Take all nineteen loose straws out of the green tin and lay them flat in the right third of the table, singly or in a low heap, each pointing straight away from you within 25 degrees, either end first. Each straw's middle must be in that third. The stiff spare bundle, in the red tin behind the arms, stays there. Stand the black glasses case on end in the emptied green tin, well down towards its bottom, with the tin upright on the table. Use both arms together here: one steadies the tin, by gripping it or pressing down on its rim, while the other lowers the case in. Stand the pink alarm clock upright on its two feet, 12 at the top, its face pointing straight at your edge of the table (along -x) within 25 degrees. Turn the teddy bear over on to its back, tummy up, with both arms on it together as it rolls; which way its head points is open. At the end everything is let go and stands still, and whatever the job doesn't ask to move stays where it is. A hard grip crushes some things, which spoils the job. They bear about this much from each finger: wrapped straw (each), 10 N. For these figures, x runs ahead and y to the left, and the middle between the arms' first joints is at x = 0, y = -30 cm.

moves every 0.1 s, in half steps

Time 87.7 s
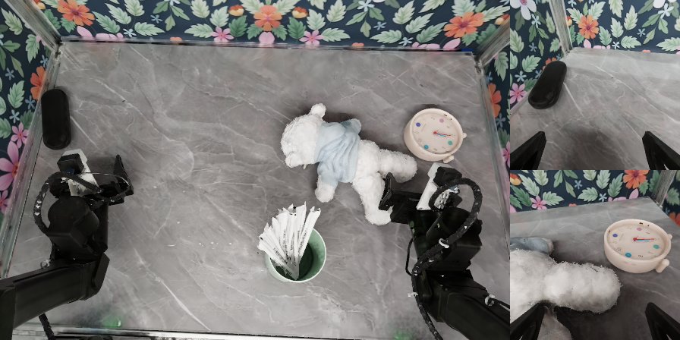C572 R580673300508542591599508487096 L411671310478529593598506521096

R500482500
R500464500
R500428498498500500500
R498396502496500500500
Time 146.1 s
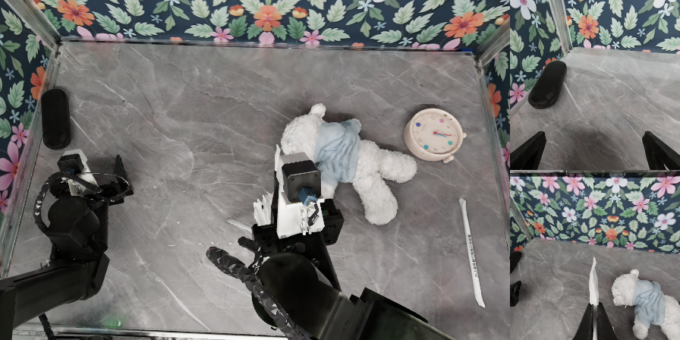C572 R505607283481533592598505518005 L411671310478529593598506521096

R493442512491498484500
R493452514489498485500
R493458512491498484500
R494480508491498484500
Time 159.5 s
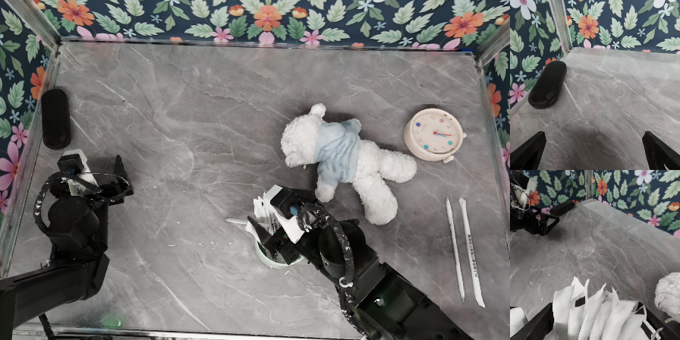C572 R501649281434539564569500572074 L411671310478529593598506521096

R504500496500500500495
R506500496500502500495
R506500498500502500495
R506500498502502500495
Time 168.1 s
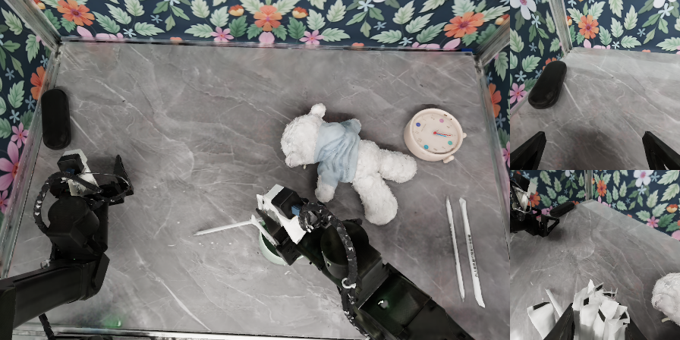C572 R501647281434539564569500572036 L411671310478529593598506521096

R500502502500500502495
R500502502500502500495
R502504502500502500495
R502504502500502500495
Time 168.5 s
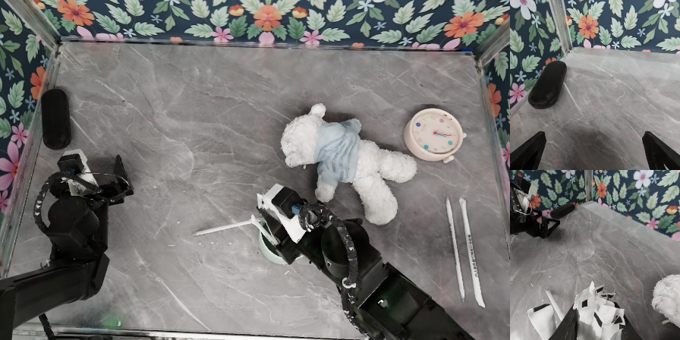C572 R501646281434538564569500572031 L411671310478529593598506521096

R502504500498500498495
R502504500498500498495
R502506500498500498495
R504506500498502498508
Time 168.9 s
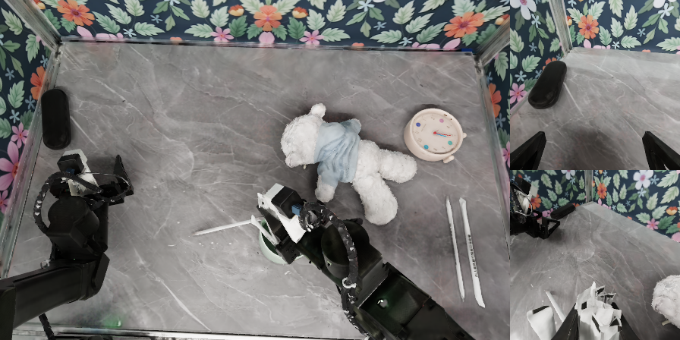C572 R501646281433538564569500572029 L411671310478529593598506521096

R504506500
R502506500
R502506498
R502506498
R502506498
R502506498
R502506498
R502506498
R502504498
R502504500
R502504500
R502504500
R502504498
R502504498
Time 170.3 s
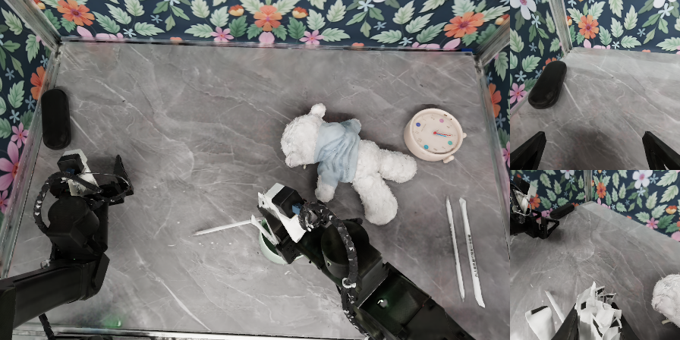C572 R501646281434538564570500572029 L411671310478529593598506521096

R502504498
hold
hold
hold
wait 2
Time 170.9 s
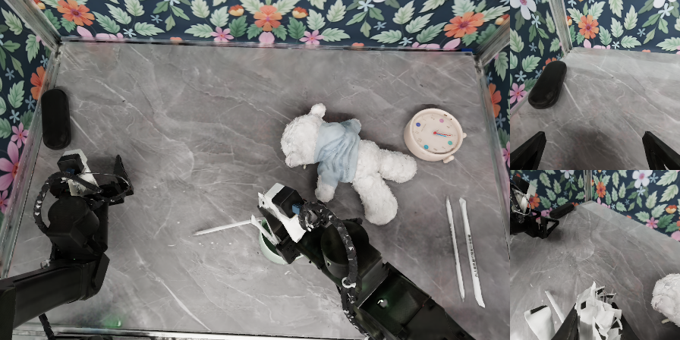C572 R501646281434539564570500572029 L411671310478529593598506521096

R500494500
R498484500
R498478502
R496474502
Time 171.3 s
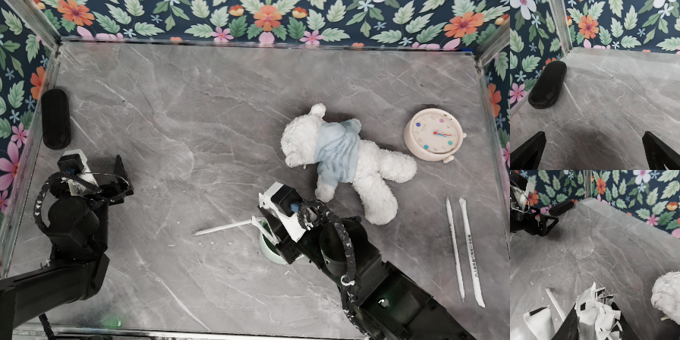C572 R501646281435541564570500571029 L411671310478529593598506521096

R496474504
R494474504506498506500
R494474504506498506500
R494472504506498506500
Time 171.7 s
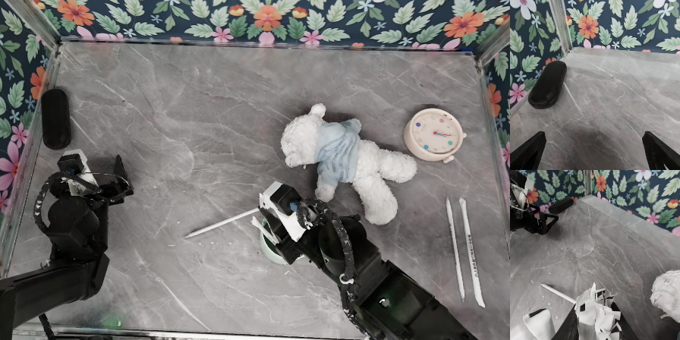C572 R502646281435543563570500571029 L411671310478529593598506521096

R494472504506498506500
R494474502506498508500
R494474504508498508500
R494474504508498508500
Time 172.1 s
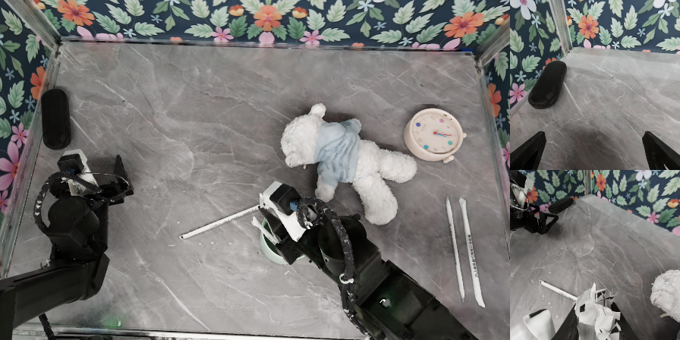C572 R502646281435543563570500571029 L411671310478529593598506521096

R494474504508500508500
R494476504508500506500
R494478504506500506500
R494484504504500504500
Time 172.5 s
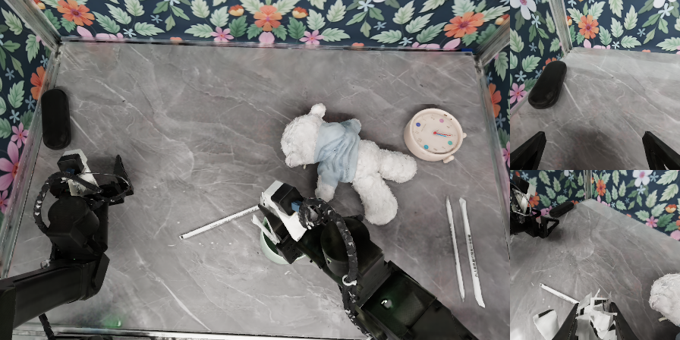C572 R501644281435541564570500572028 L411671310478529593598506521096

R496490502
R496494502
hold
hold
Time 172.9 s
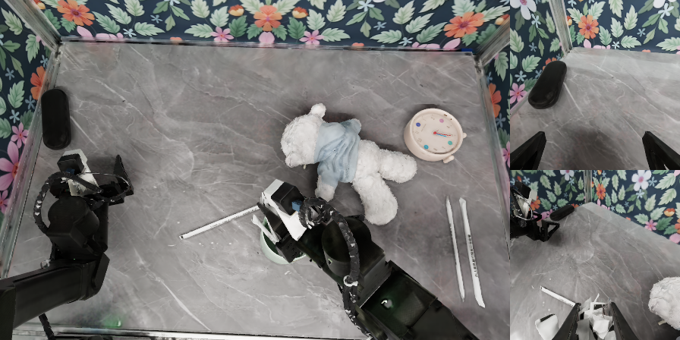C572 R501643282434539564570500572028 L411671310478529593598506521096

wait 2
R500504500
R500504500
R500504500
R500504500
R500504500
R502504498
R502506498
R502506498
R502506498
R502506500498500500514
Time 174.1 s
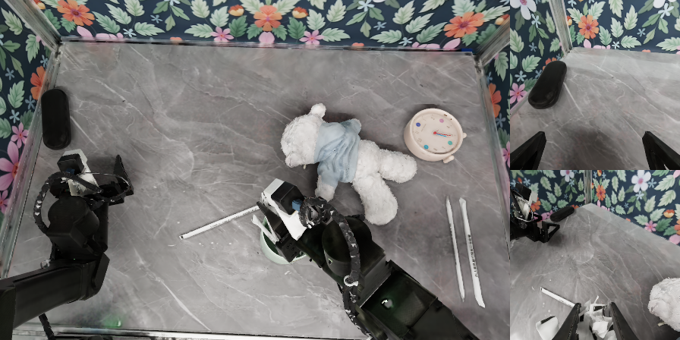C572 R501642282434539565570500572030 L411671310478529593598506521096

R502506498498500500509
R500506498
R500506498
R502506500
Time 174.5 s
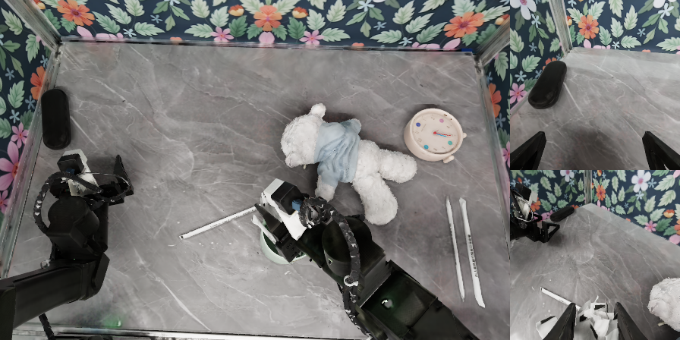C572 R501642282434539565570500572037 L411671310478529593598506521096

R502506500
R500506498
R502512498
R502518498
R504528496
R504534496
R502530498
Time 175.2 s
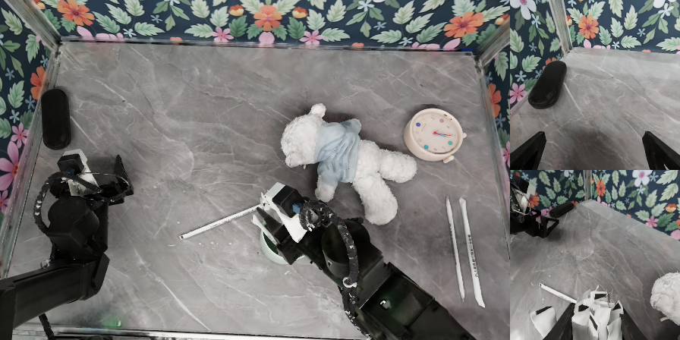C572 R502647281435540564570500571037 L411671310478529593598506521096

R500522500
R498508502504500502495
R498500502504500502495
R498500502504500502494
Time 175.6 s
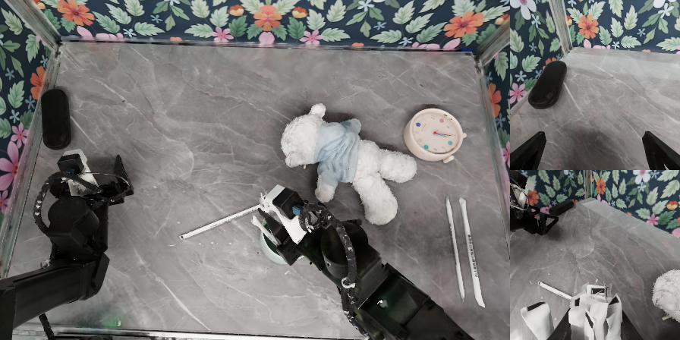C572 R502648281434540564570500571033 L411671310478529593598506521096

R498502502502500500494
R500502502502500500494
R500504502502500500494
R500504502500500500494
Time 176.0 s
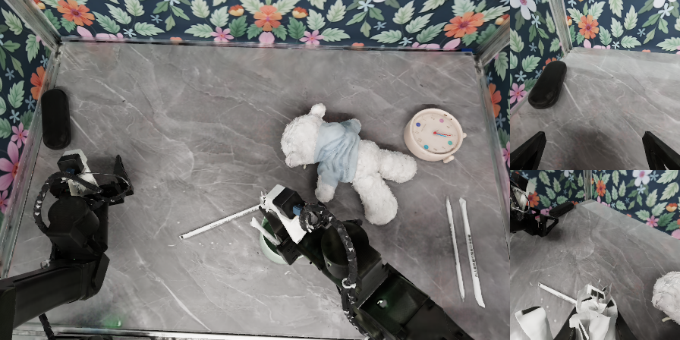C572 R502648281434539564570500571025 L411671310478529593598506521096

R500506500500498500494
R500506498500498498494
R500506498500498498494
R502506498498500498495
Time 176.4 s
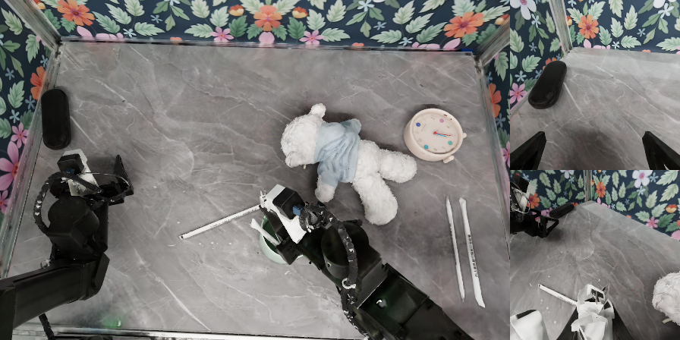C572 R501648281434538565570500572023 L411671310478529593598506521096

R502506498498500498507
R502506498
R502506498
R502506498
R502506498
R502506498
R502506498
R502506498
R502506498
R500506498
R502506498
R502506500
R502506500
R502506498
R502506498
R502506498
R502506500
R502506500
R500504498
R500504498
R502504500
R502504500
R502504500
R500504500
R500504498
R500504500
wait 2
R500502500
R500498500
R500498500
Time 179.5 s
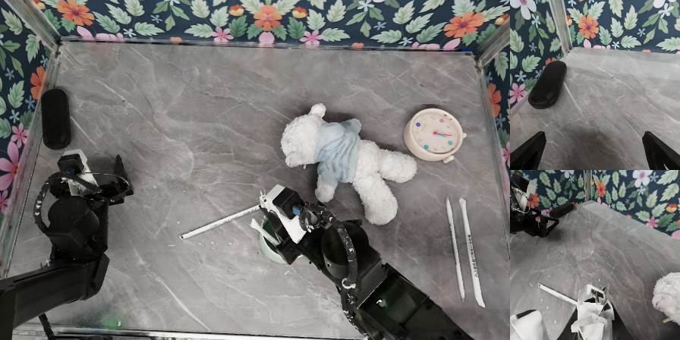C572 R501648281434538564570500572022 L411671310478529593598506521096

R500494500
R500494500
R500492500
R500492500
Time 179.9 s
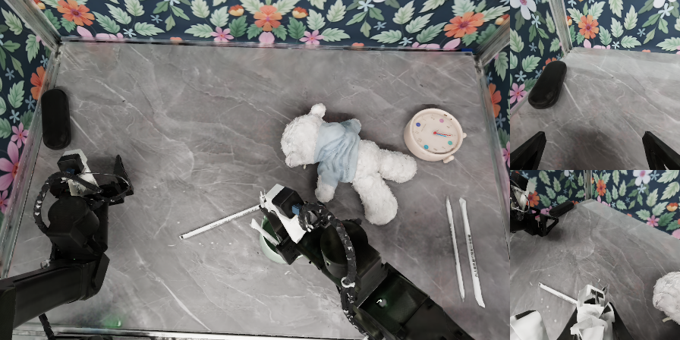C572 R501648281434539564570500572022 L411671310478529593598506521096

R500492500
R500492500
R500492500
R500492500
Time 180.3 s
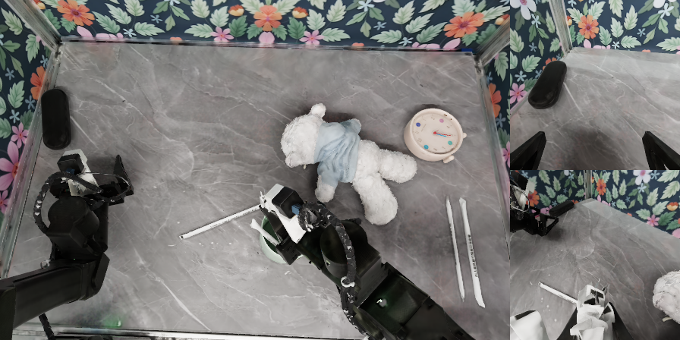C572 R502648281434540564570500572022 L411671310478529593598506521096

R498492502
R498492502
R498492502
R498492502
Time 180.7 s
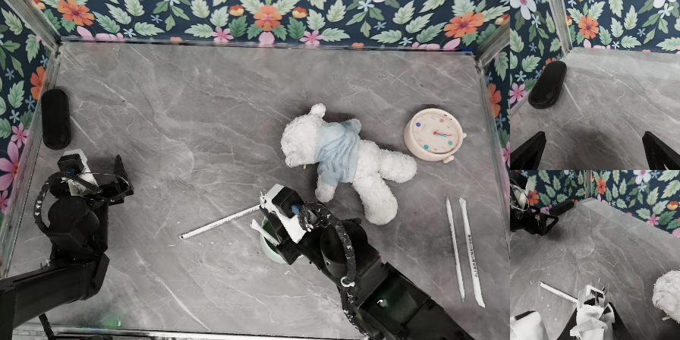C572 R502648281434540564570500572022 L411671310478529593598506521096

R498492502
R498492502
R498492502
R498492502
R498492502
R498492502
R498492502
R498492502
R498492502
R498492502
R498492502
R498494502
R498494502
R498492502
R498494502
R498494502
R498492502
R498492502
R498490502
R498488502
R498486502
R498484502
R498484502
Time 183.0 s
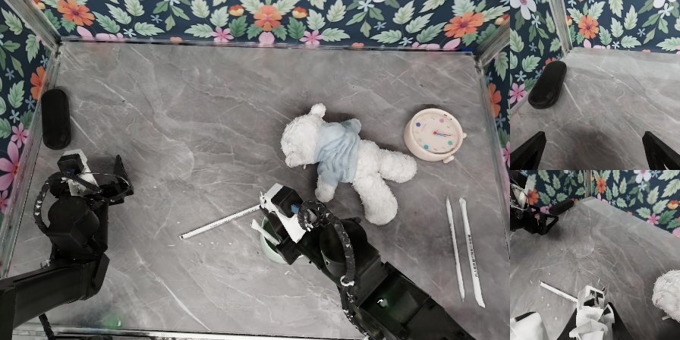C572 R502648281435541564570500572022 L411671310478529593598506521096

R498482502
R496482502
R498482502
R498482502504500504500
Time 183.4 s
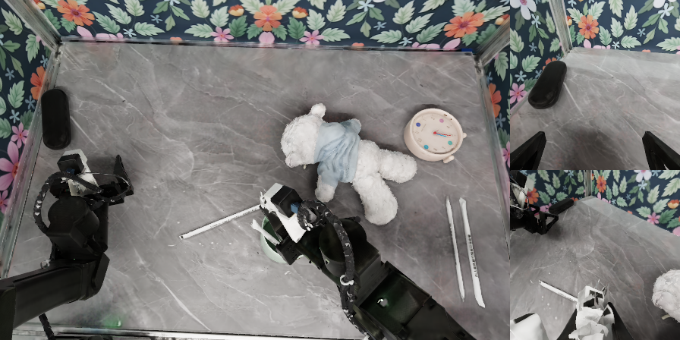C572 R502648281435542563570500572022 L411671310478529593598506521096

R498482504504500504500
R498482502504500504500
R498484502504500504500
R498484502504500504500
R498486502
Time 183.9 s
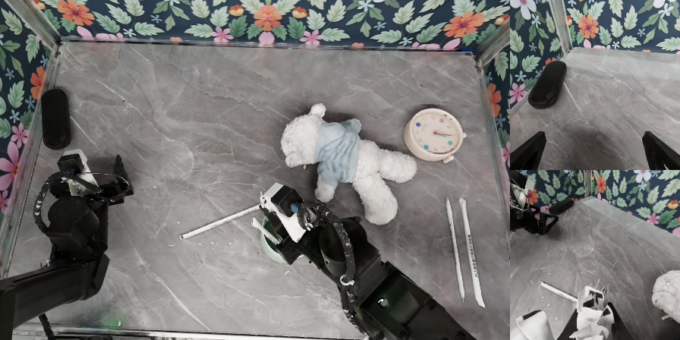C572 R502647281435541564570500572022 L411671310478529593598506521096

R498486502
R498490502
R498494502
R498496502
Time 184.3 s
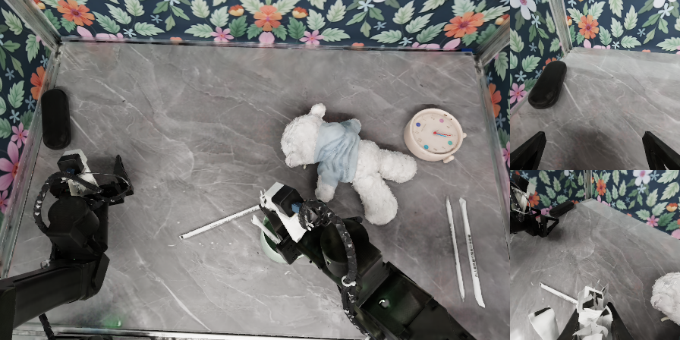C572 R501646281434540564570500572022 L411671310478529593598506521096

R498496502
hold
hold
hold
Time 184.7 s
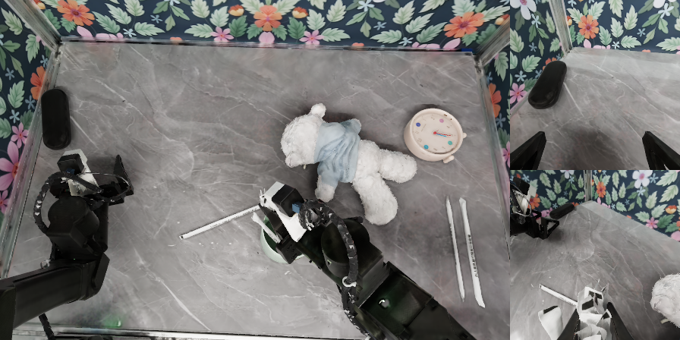C572 R501645281434539564570500572022 L411671310478529593598506521096

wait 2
R500496500
R498490500
R496472502
R496460504
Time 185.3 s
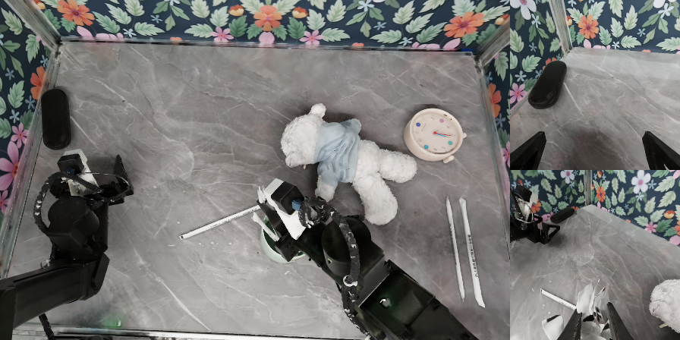C572 R500641282434537565570500572022 L411671310478529593598506521096

R498446504
R498440502496500494500
R500442500494500492500
R500446500492500492500
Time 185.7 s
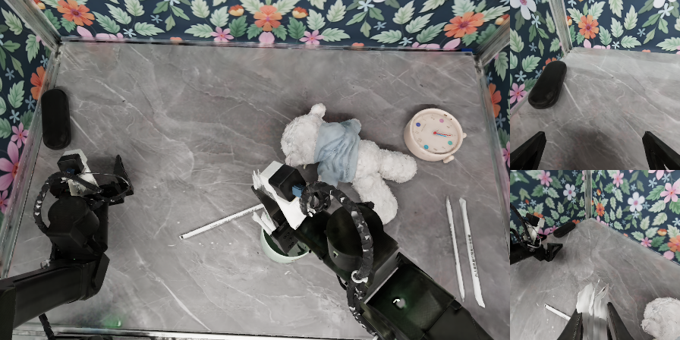C572 R498626285433533566570500572022 L411671310478529593598506521096

R502452498490500491500
R500454498487500489500
R498458500487500489500
R496464502485500487500
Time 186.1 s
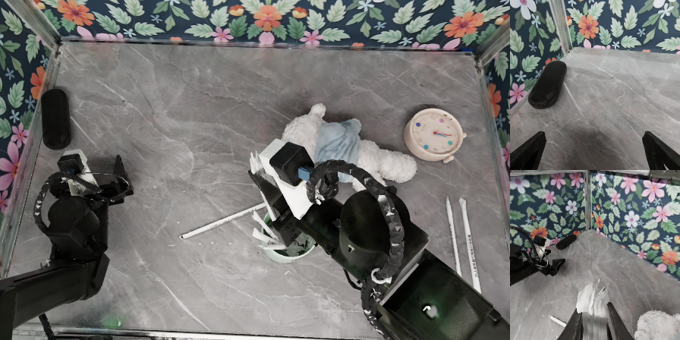C572 R497609286432530567570499572022 L411671310478529593598506521096

R494476506483500485500
R494480506483500485500
R494478506483500485500
R494476504485500487500
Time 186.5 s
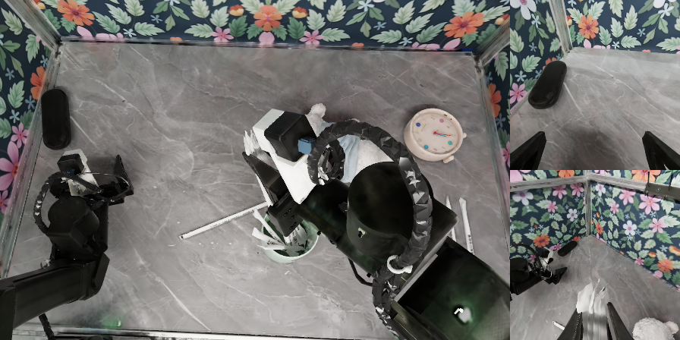C572 R496596287432531567570499572022 L411671310478529593598506521096

R494482504485500487500
R494492504485500487500
R494510504483500485500
R494524504483500485500
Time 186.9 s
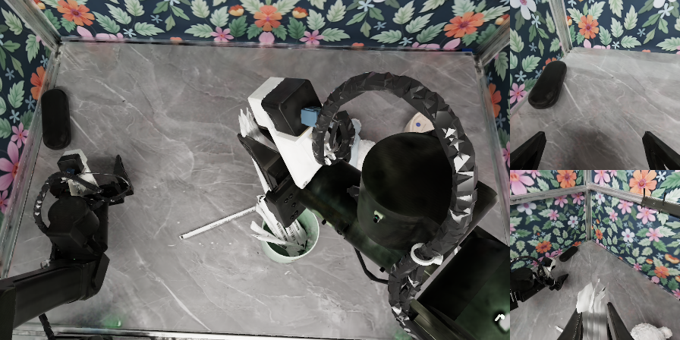C572 R495586288432531566570500572022 L411671310478529593598506521096

R496540502485500487500
R496548500485500487500
R496546502487500489500
R496544502490500491500
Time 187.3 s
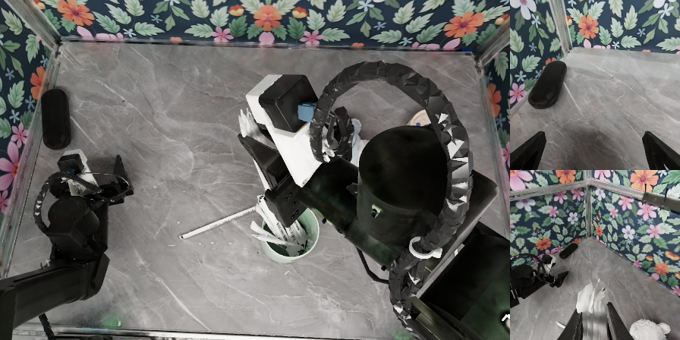C572 R495587288433534566570500572022 L411671310478529593598506521096

R494540502490500491500
R494538502490500491500
R494536504492500492500
R496528502494500494500
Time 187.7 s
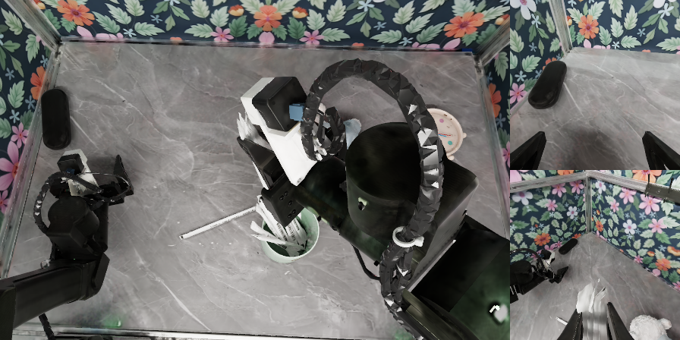C572 R495590288434538565570500572022 L411671310478529593598506521096

R498514500
R500508498
R500506498
R500506498
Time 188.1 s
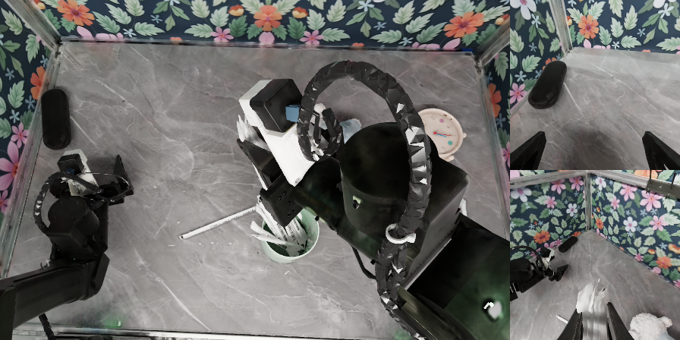C572 R495592288434539564570500572022 L411671310478529593598506521096

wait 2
R500494500
R500494500
R500494500
R500494500
R500494500
R500494500
R500494500
R500494500
R500494500
R500494500
R500494500
R510494500
R520494497
R550494496
